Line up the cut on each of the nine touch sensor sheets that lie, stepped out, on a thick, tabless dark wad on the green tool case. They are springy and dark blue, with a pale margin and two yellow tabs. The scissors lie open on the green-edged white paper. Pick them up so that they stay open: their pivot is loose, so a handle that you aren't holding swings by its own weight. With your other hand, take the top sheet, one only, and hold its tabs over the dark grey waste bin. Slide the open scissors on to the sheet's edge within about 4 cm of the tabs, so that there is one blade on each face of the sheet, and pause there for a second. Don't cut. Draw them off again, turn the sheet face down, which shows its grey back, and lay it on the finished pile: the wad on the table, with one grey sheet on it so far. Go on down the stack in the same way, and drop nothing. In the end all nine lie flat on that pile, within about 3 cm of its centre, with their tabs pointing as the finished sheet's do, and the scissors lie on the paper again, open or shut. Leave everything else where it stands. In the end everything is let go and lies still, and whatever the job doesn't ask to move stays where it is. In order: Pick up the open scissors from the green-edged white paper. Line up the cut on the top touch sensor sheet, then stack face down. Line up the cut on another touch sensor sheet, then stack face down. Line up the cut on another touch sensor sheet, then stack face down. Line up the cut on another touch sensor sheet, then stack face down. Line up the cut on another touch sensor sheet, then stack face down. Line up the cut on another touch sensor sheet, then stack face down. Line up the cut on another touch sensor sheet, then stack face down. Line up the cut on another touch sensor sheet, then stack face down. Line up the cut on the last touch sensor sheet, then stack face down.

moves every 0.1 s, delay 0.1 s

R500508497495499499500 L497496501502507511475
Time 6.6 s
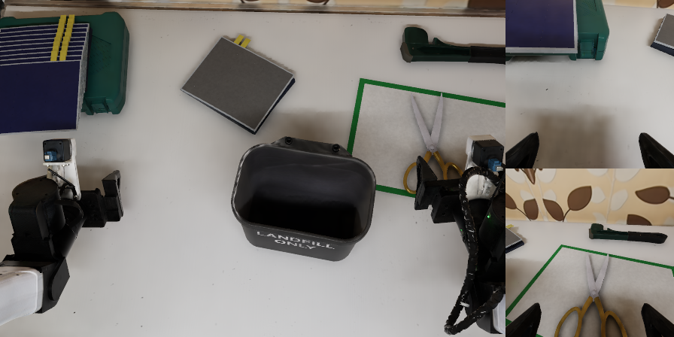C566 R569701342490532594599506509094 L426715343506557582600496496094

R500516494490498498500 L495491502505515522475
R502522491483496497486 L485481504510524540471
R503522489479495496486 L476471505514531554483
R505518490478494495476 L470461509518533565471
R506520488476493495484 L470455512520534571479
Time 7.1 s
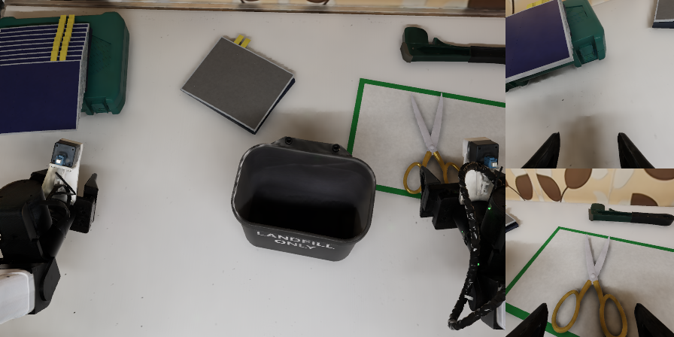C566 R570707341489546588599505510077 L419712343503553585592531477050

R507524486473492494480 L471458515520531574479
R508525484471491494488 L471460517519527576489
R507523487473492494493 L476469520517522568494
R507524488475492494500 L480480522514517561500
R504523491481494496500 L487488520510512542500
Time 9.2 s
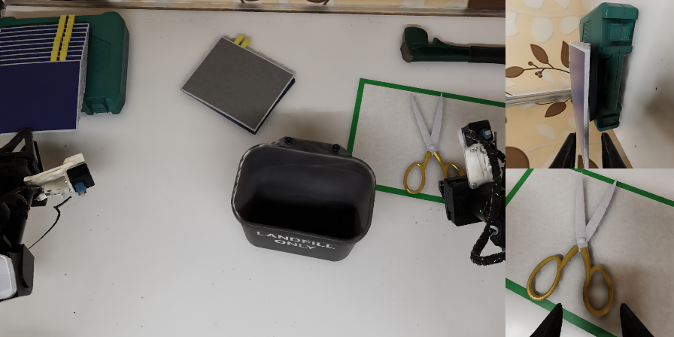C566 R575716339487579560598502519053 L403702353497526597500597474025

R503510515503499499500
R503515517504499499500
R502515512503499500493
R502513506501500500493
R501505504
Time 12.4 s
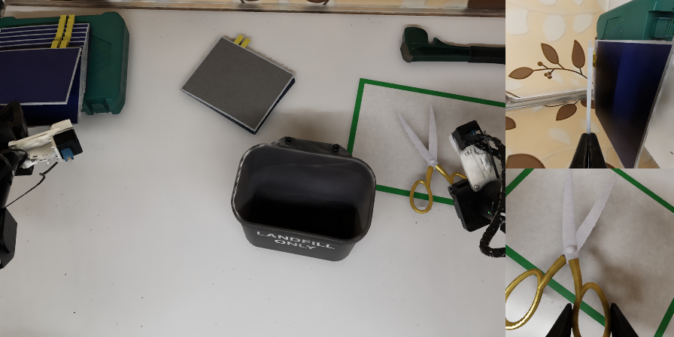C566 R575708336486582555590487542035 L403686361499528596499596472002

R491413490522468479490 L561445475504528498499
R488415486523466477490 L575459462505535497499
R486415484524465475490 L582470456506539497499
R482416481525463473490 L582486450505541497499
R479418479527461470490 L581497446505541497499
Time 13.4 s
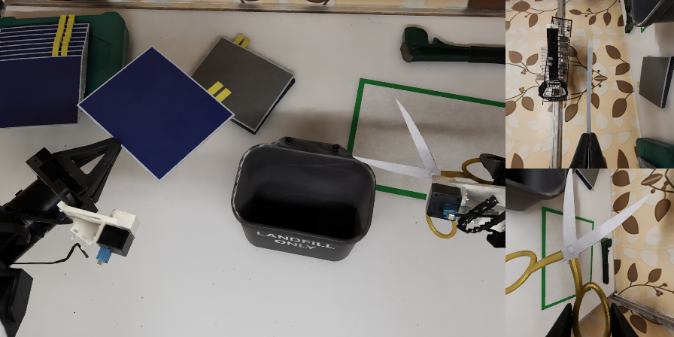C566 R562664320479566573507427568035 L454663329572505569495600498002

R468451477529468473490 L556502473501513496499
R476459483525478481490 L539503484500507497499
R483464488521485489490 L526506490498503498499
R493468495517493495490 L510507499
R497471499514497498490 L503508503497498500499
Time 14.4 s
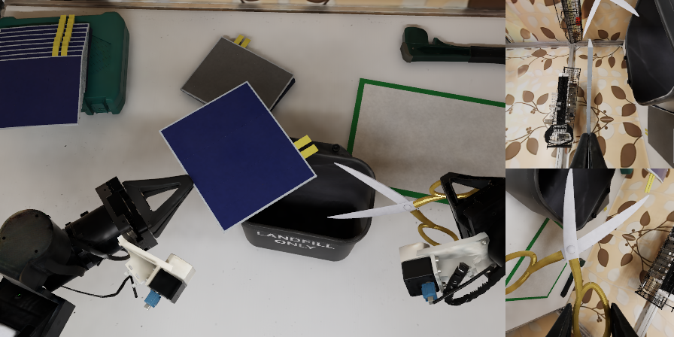C566 R550657311469558575462420547035 L474662318585500553499600502002

R499477502509499502490 L501505501
R498486503506499501490
R498495502
hold
hold
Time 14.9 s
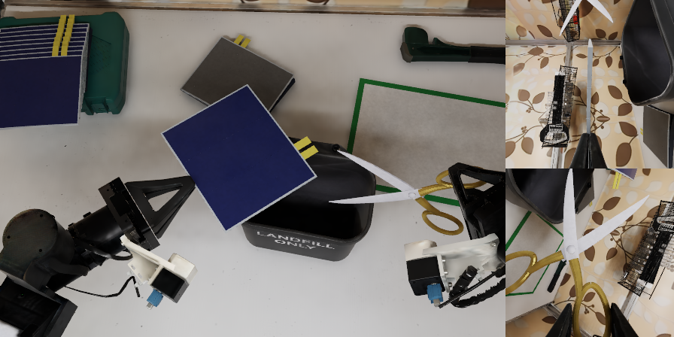C566 R550650311468550581463415538035 L475664318584501554499600500002

R499503499
R499503499
R499503499
R500503499
R500503499
R500503500
R500503500
R500503500
R499502504499503501490
R498501509500506501490
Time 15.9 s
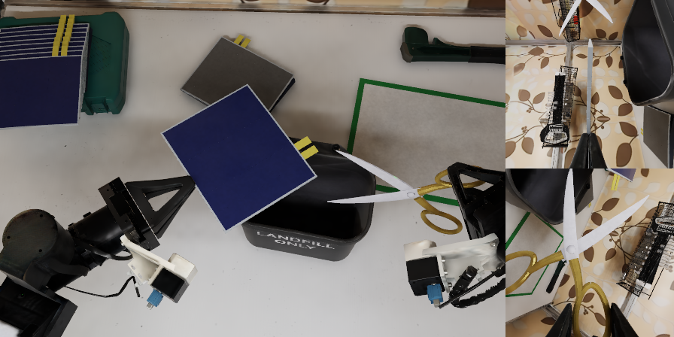C566 R550650311467549581463415537036 L475664318584501554499600500002

R488502515500508502490
R481503521500510503490
R473505524499509503490
R472504524499510503490
R473501521500509502490
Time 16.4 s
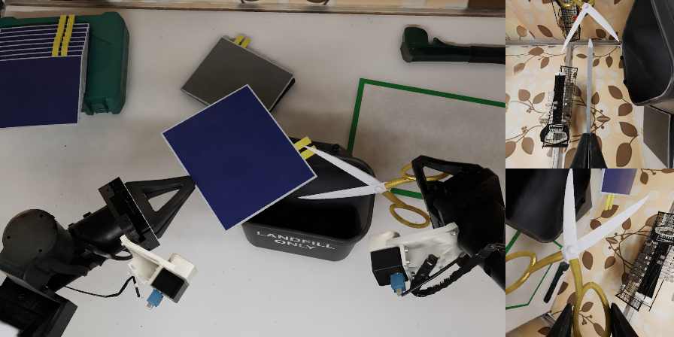C566 R539652315466551579463416539036 L475664318584501554499600500002

R474497518501507502490
R483492514503506502490
R488487511504505503490
R496484508504505503490
R499484507504504503490
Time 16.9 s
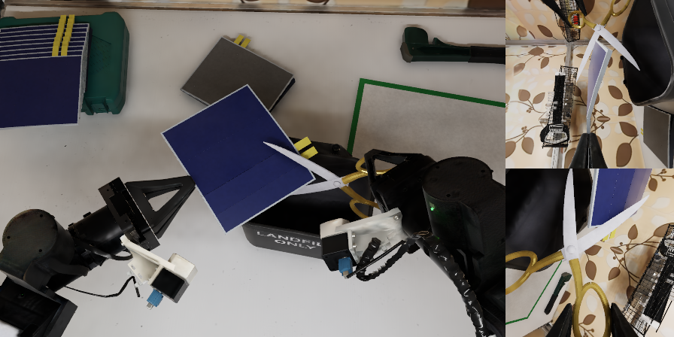C566 R529657319467555577461418542036 L475664318584501554499600500002

R502486506503504503490
R502488506503504503490
R502488505502504502490
R502488505503504502490
R502490505502503502490
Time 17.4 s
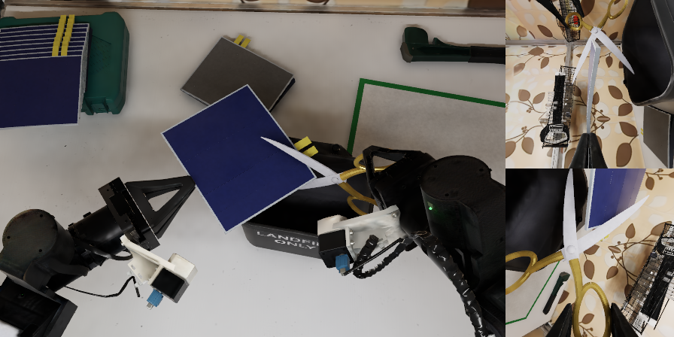C566 R528655320468554578463417542036 L475664318584501554499600500002

R501495503
R501498501
hold
hold
hold
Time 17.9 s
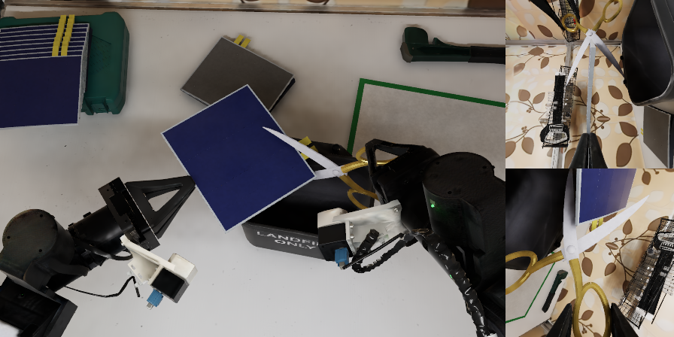C566 R529654320469552579465416541036 L475664318584501554499600500002

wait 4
R507502492499496499490
R516505485498493499490
R536504478498493499490
R549506472498493498490
R546511477497496497490 L497498505490499492499
R534515484496498497490 L495497510480497484499
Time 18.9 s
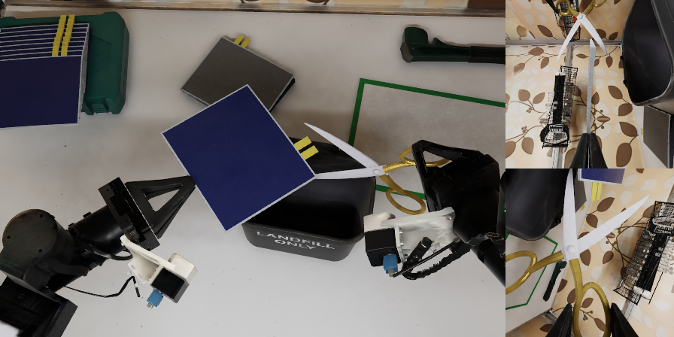C566 R546648316471547584469413538036 L475664318584501554500600498002

R512519490494495497490 L489497523464494471499
R500522492493494498490 L484495534452490461499
R494521493494494498490 L482494544445488453499
R495519494494495498490 L483490548444487448499
R496518495494496498490 L486490549445486444499
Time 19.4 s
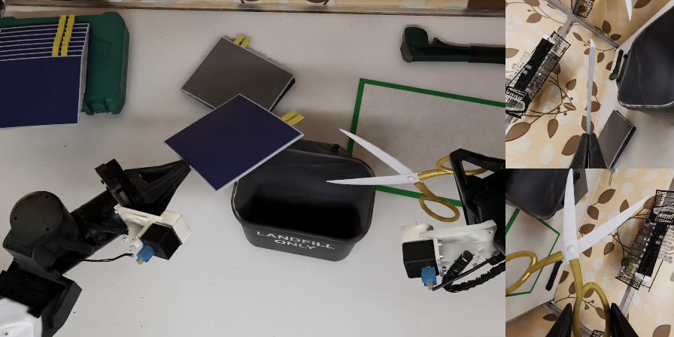C566 R550648314471547583468413538036 L472669327579505561532581451002

R497517495495496499490 L487493549445486442499
R497515496496497499490 L491497549446486441499
R498511497497498499490 L492499550447485440499
R499504499 L496503550448485439499
L498506550449484439499
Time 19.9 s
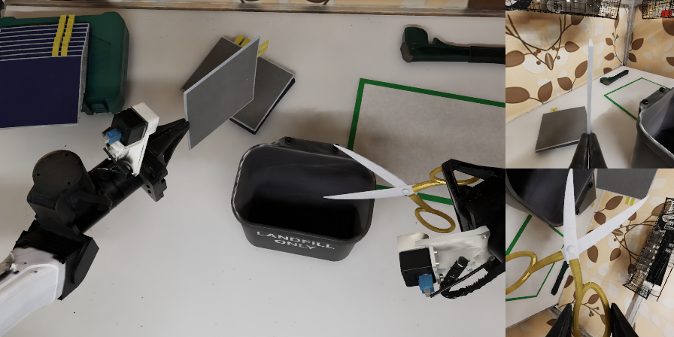C566 R549653313469551580466415541036 L471675345571510570571496429002

L502509550451484438499
L504511550452484437499
L508516549456484438499
L510521548458484438499
L509528543466486446499
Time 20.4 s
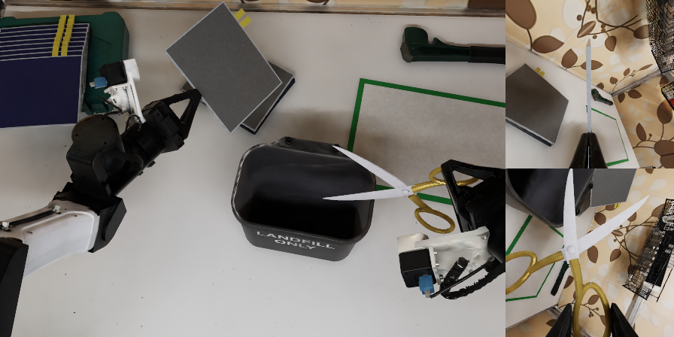C566 R549653313469551580465416541036 L474686363562516577550416477002

L508533539473488454499
L505534528484491469499
L504532520492494481499
L503523512498497491499
L502517509501499496499
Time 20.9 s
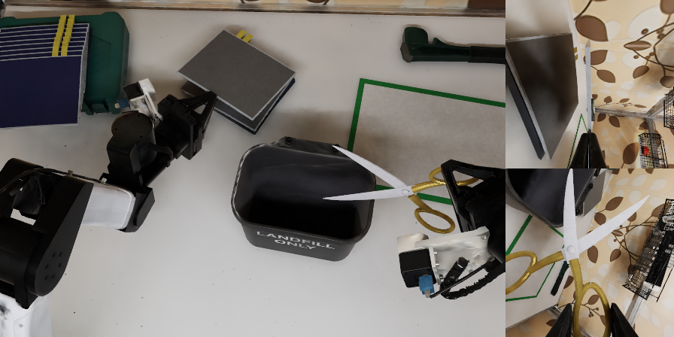C566 R549653313469551580465416541036 L477707374558521579513402516002

L502503507503499498499
L502495507504499498499
L501491506504499499499
L501491506504500499499
L501492506504500499499
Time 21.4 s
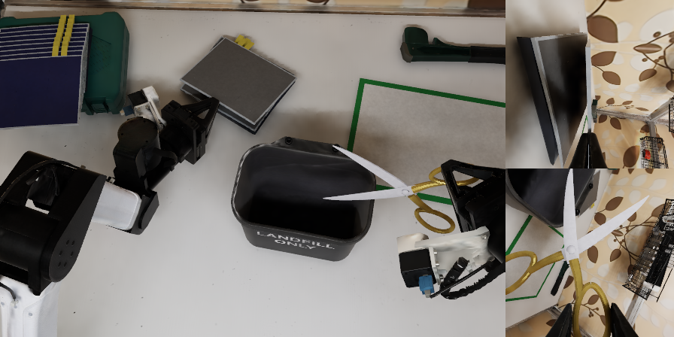C566 R549653313469551580465416541036 L477711374558521579512402518002

L501492506504500499499
L500494505503500499499
L500498502
hold
L499502500
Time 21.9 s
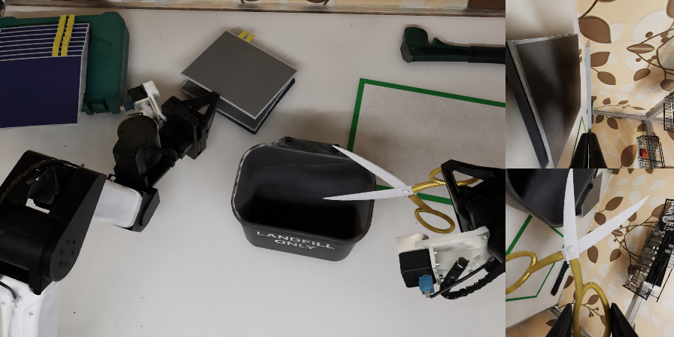C566 R549653313469551580465416541036 L477709375558518579510402515002

hold
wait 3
L498504501500498501499
L497509502499496501499
L498511502499496501499
L499510501499497501499
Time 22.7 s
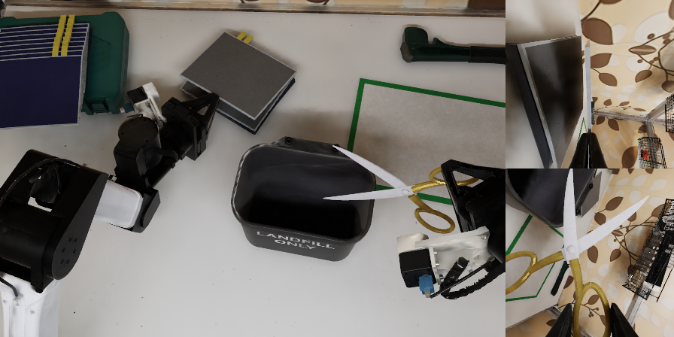C566 R549653313469551580465416541036 L477711376557519580511402516002

L501504500500498501517
L501500500500499500517
L501501500500499500513
hold
hold
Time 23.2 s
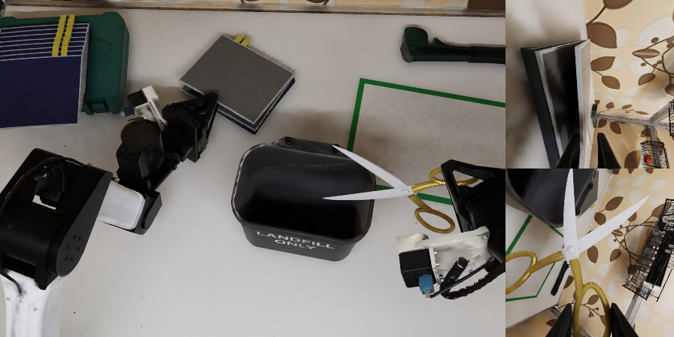C566 R549653313469551580465416541036 L476712376555519581511402516018

hold
hold
hold
hold
hold
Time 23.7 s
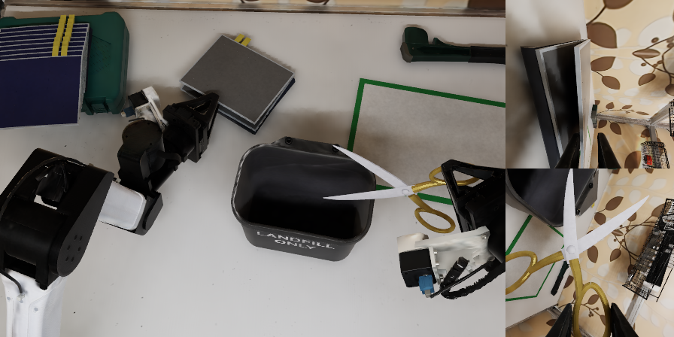C566 R549653313469551580465416541036 L477713376555519581511402516018

hold
L499510497486500508500
L498520493472501516500
L495509491477501517506
L492489488489502514506
L480488470499505523505
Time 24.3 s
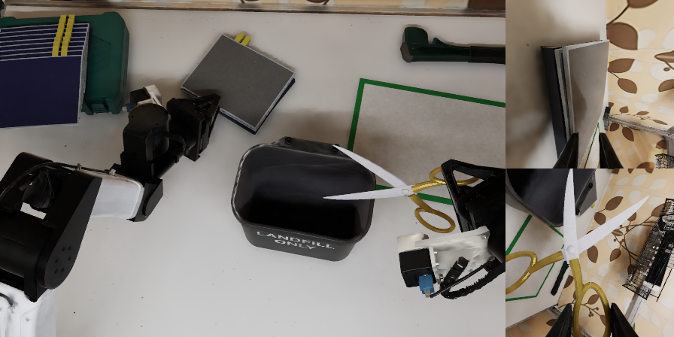C566 R549653313469551580465415541036 L477714376552536577520407530021

L470490455504508533500
L462478447518512549505
L460462451531517559500
L454462462539519567500
L449470471540519571500
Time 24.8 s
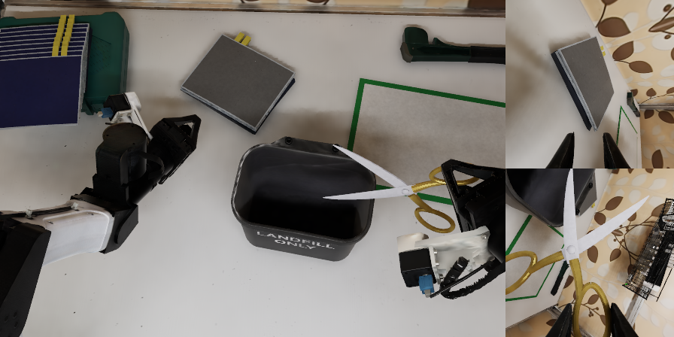C566 R549653313469551580465415541035 L466704358544542579567426503028

L442480481539517574500
L439484485537515575500
L438483488535514576500
L439481489534514577500
L440481490531512579500
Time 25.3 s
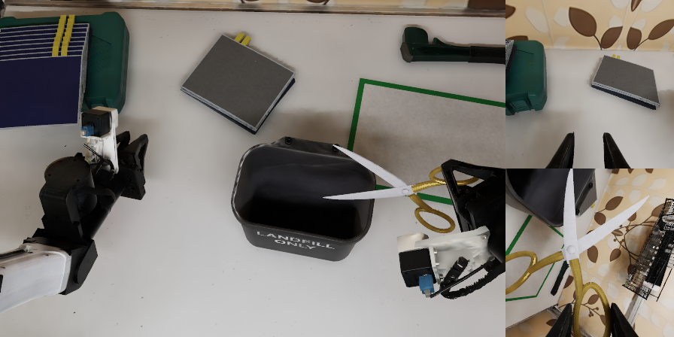C566 R549653313469551580465415541035 L445702353527536589596497472028

L441481491529511580500
L443482492525510581500
L443484494522508582500
L446492496515505577500
L448498498510503573500
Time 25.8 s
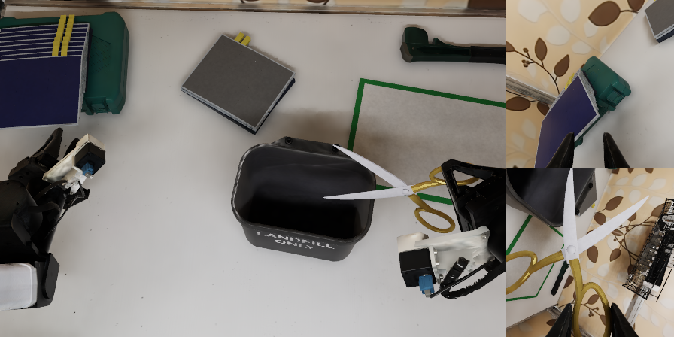C566 R549653313469551580465415541035 L418699352507522597554581478028

L459500502506502556500
L468502505504501541500
L484499512503502523500
L493496516502502511500
L498494516502502505500
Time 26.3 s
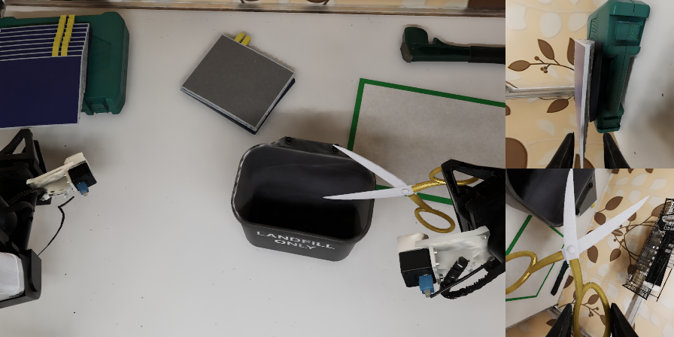C566 R549653313469551580465415541035 L402703356495517598502599483028

L499496515
L500502510
L501504506
L502506502
L502507500497501500500
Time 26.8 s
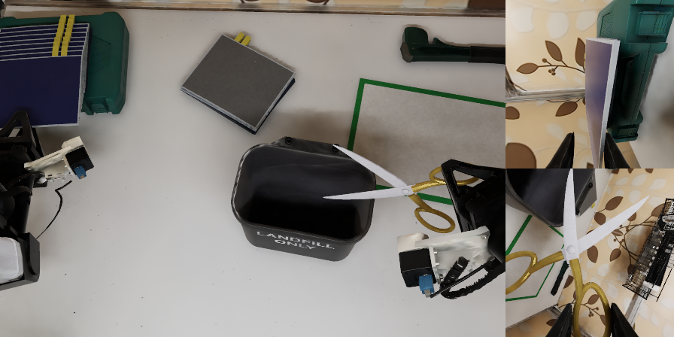C566 R549653313469551580465415541035 L402700361496513599499599487028

L501507499497501500500
L501506499497501500500
L501505499
L501504499
L501504498
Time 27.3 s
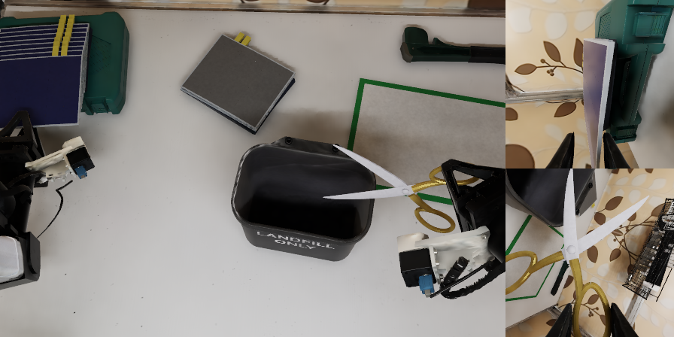C566 R549652313469551580465415541035 L402701361496514599499599486028

L501503499
hold
hold
L501498499
L500498499
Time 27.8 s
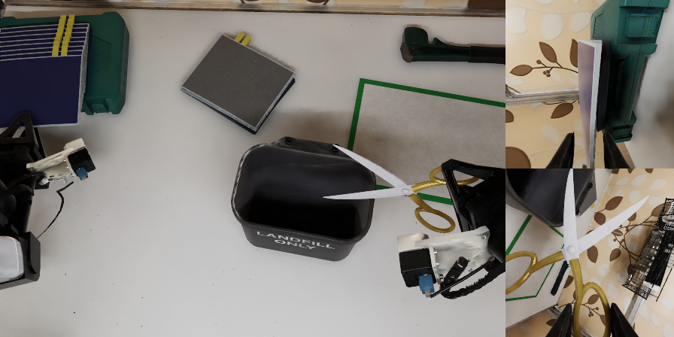C566 R549652313469551580465415541035 L402702361496516599499599484028

L500498499
L500498499
L501498499
L500498499
L500498499
L500498498
L501498496
L500497496500500500488
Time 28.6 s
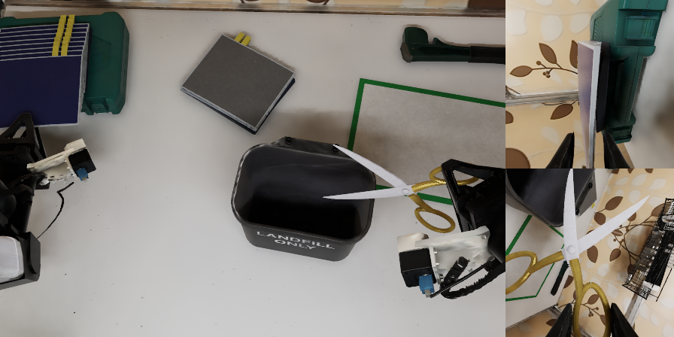C566 R549652313469551580465415541035 L402703361497516599499599484028

L500495497500500500488
L500493499499500500485
L500495499498500499491
L499494501497499499487
L499494502497499499493
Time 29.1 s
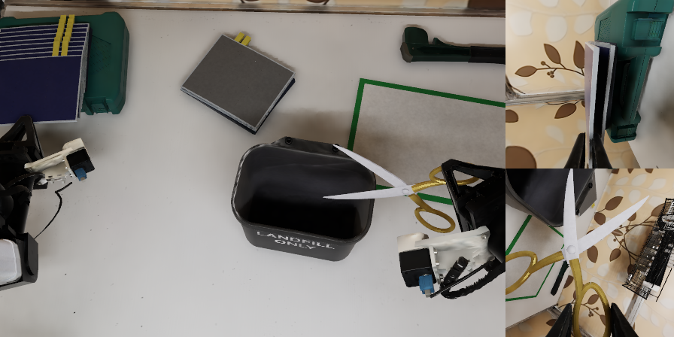C566 R549652313469551580465415541035 L403699360497516599499599484003

L500494503495500498500
L500493504494501498500
L509476501495505498500
L520461498495510497499
L539447487498519498499
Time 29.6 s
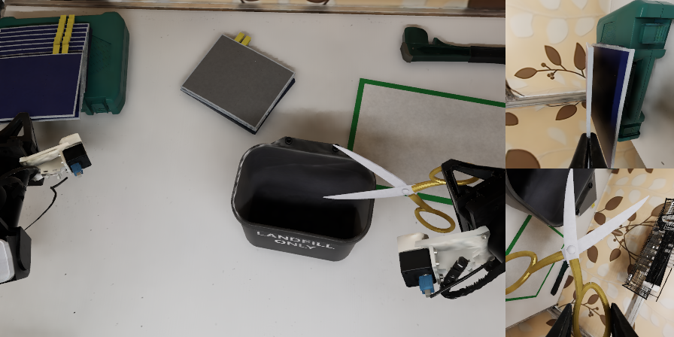C566 R549652313469551580465415541035 L404693360500519598500598481002

L555443479501526498499
L570457467501533498499
L577469461500537497499
L578481455500539497499
L578490451500540497499
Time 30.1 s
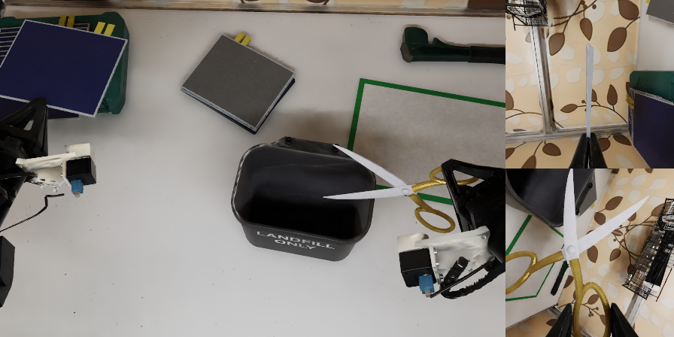C566 R549652313469551580465415541035 L424667349532508594496600493002

L576499449500539497499
L574501450501537497499
L573502454500532496499
L571501459500527496499
R498498505501503500490 L563500469500519496499
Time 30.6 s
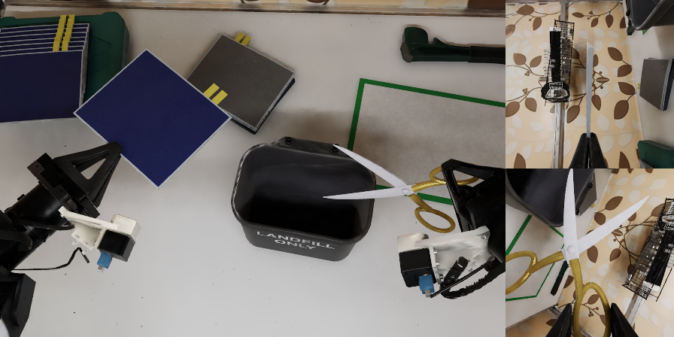C566 R549652313469551580465415541035 L454663328573503568496600500002

R496496509502507500490 L555500477499512497499
R480494514504507500490 L538501487498505498499
R466493518504507501490 L525502494498502499499
R459495519503505501490 L509502502498498499499
R461496518503504501490 L502503506498496499499
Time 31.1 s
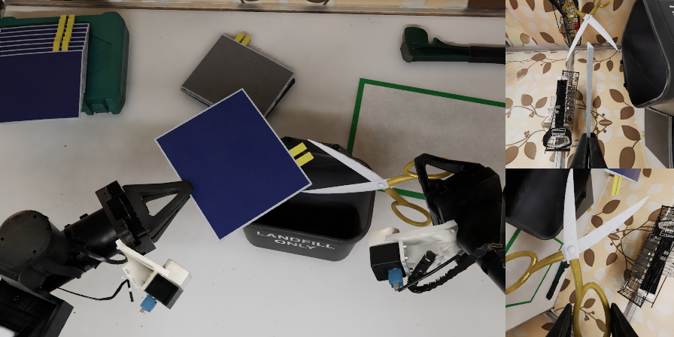C566 R539652315469551580464416540035 L474663316586501551498600502002

R472496514503504500490 L500502506498497499499
R480496508503502500490 L500503506498497499499
R491493505503502501490 L500503505497498499499
R498494504503502501490 L500503505497498499499
R500495503 L500503504
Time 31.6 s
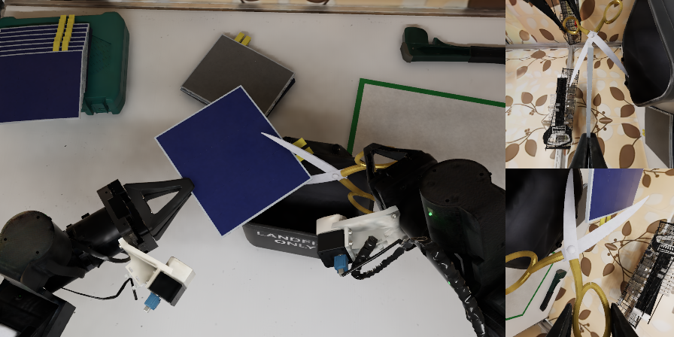C566 R528654319469552580462416540035 L475663317585501553498600502002

R500496502 L500501502
R500497502
R499497502
R499497501
R499498501
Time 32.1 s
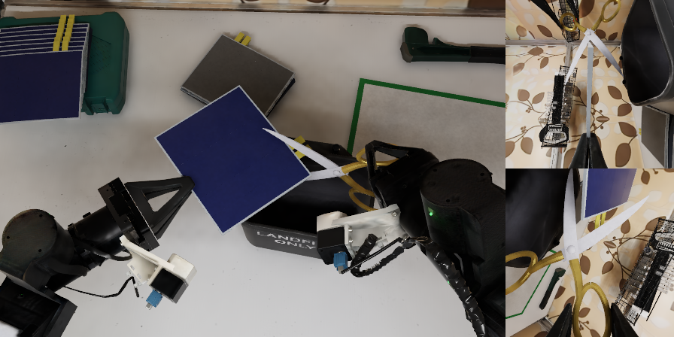C566 R528653320470550581463416539035 L474664318584501554499600499002

hold
hold
hold
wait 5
R507504492497495500490
R514507484495490499490
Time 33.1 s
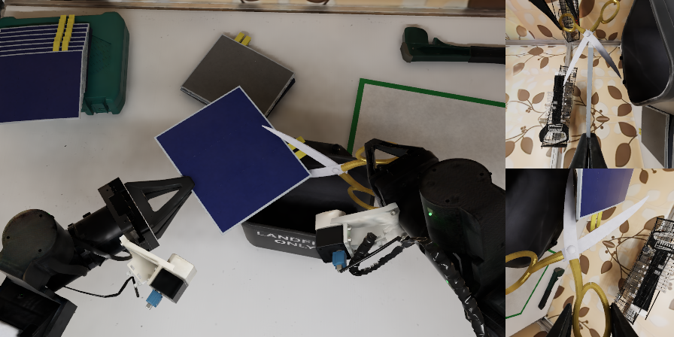C566 R528653320470550581463415538035 L474664318584501554499600499002

R533505478495489500490
R548504473496489500490
R547506479497493499490 L497498505491498492499
R536511484496496498490 L495496511481496485499
R512517489494494498490 L490497524464493471499
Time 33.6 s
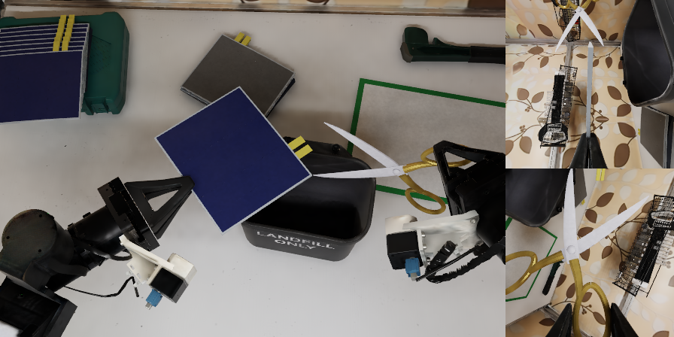C566 R547647316470546583467413537035 L475664318584501554502600496002

R499519491493493499490 L485498536451490461499
R494517492494493499490 L482499547444487453499
R495515493495495499490 L482497550443485448499
R497515494495496499490 L486500550443486444499
R497515495495496499490 L488502550444486443499
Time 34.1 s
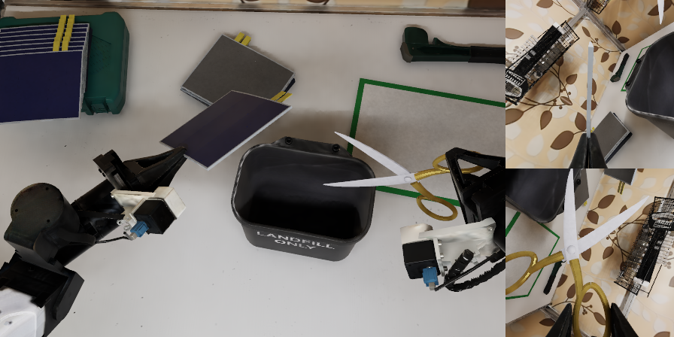C566 R549648314467548582466414537035 L472667331577503564544569443002

R498514496496497499490 L490505550445485441499
R499511497497498499490 L492507550447485440499
R500506498 L495512550448485438499
L499516550449485438499
L502519550450485437499
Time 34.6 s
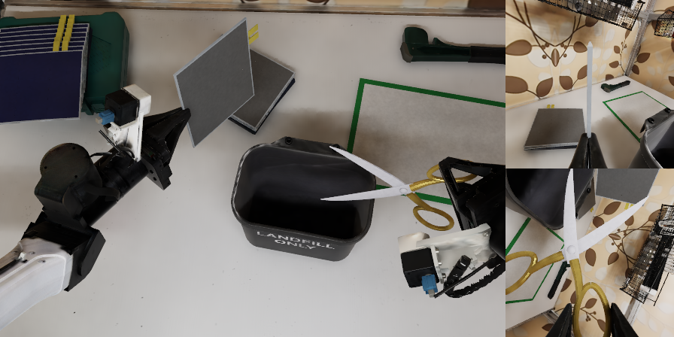C566 R548652313465551578464415539035 L472674349567508574574478436002

L505519549452485436499
L508525548456485436499
L509531547458485437499
L508539542465487446499
L507543537472489454499
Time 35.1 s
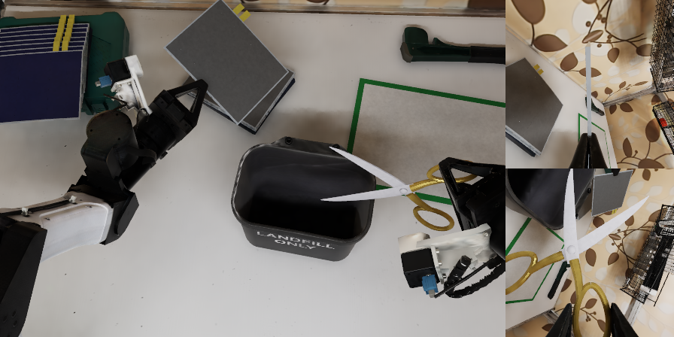C566 R548652313465551578464415539035 L476687368558513580538408487002

L505543526483492470499
L504543518491495482499
L502534509496497492499
L501526506499498497499
L500517504500499500499
